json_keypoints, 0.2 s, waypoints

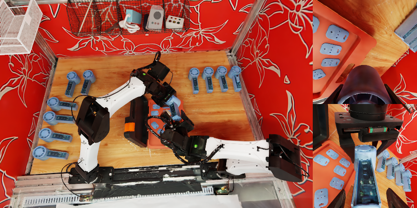R 223 -96 148, 93 4 -37, 27 -76 60, 60. L 320 -78 122, 1 -56 -83, 56 -68 47, 58. Camera -103 5 888, 47 -1 -88, -3 -100 0
{"right": {"points": [111.2, -100.4, 191.9, 211.8, -65.7, 123.6, 233.3, -126.0, 171.4]}, "left": {"points": [318.8, -10.4, 221.0, 342.3, -104.3, 140.0, 298.1, -51.1, 103.3]}}

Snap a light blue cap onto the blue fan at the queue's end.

{"right": {"points": [112.2, -99.6, 192.0, 212.3, -65.2, 122.7, 234.2, -125.3, 170.6]}, "left": {"points": [330.3, -5.9, 223.7, 354.9, -82.2, 132.5, 333.6, -57.3, 113.7]}}
